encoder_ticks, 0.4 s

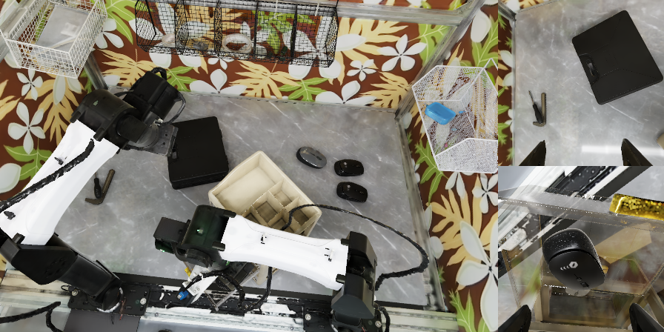R joints 79 105 100 -90 8 -64, 80 2 175, 10 -10 -99, 61 79 -1, 80. L joints -31 90 108 -85 -24 -18, 316 198 305, 51 17 -84, -6 -97 -23, 66. Camera -91 -46 887, 52 2 -86, 9 -100 3
2945,3237,3185,1027,2136,1320,80,1699,3070,3279,1085,1778,1842,66

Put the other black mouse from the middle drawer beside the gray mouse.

2939,3271,3163,1042,2121,1320,81,1699,3070,3279,1085,1778,1842,66
